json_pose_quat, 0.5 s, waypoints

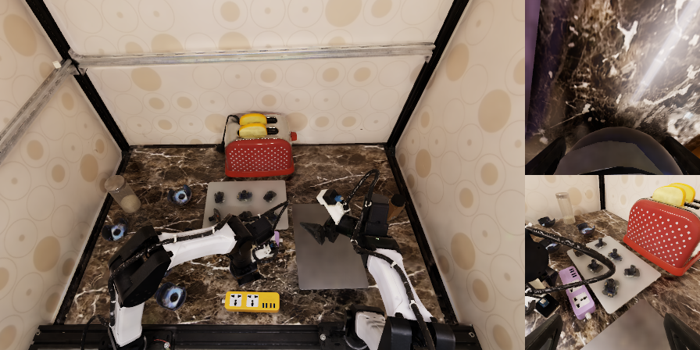R 294 -213 186, 59 74 -31, 78 -62 0, 93. L 202 5 13, -2 2 -100, -94 -35 1, 92. Camera -110 -72 903, 61 0 -79, -4 -100 -3
{"right": {"position": [0.294, -0.213, 0.186], "rotation": [0.256, -0.731, -0.350, -0.527], "gripper": 0.093}, "left": {"position": [0.202, 0.005, 0.013], "rotation": [0.004, -0.821, 0.571, 0.013], "gripper": 0.092}}

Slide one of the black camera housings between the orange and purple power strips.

{"right": {"position": [0.294, -0.214, 0.185], "rotation": [0.256, -0.730, -0.350, -0.528]}, "left": {"position": [0.200, 0.008, 0.020], "rotation": [0.002, -0.827, 0.562, 0.006], "gripper": 0.093}}
